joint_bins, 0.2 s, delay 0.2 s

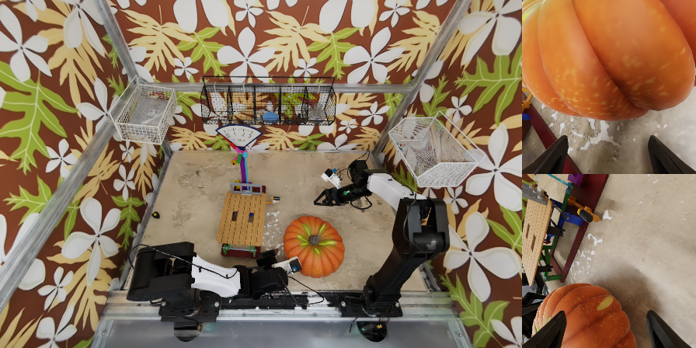R joints 1 103 72 -52 -46 -19, 342 -178 124, 5 72 -69, 40 -65 -64, 74. L joints -83 87 26 14 -35 7, 136 -3 56, 63 -48 -61, -78 -39 -49, 74. Camera -118 66 881, 63 0 -78, 0 -100 0

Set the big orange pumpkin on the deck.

116 128 122 121 125 139 207 128 128 128 128 128 128 206
